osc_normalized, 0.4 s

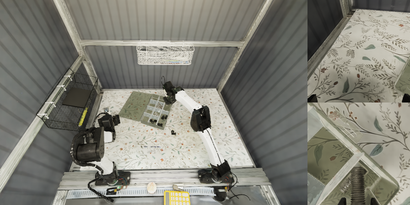R 550 -73 65, 44 1 -90, 36 -92 17, 26. L 389 393 81, 85 33 -42, 33 -94 -9, 94. Camera -129 71 877, 63 -1 -77, -2 -100 0

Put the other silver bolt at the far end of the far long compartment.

[-0.001, -0.003, -0.001, -0.007, 0.005, 0.005, 0.16, 0.000, 0.000, 0.000, 0.000, 0.000, 0.000, -1.00]
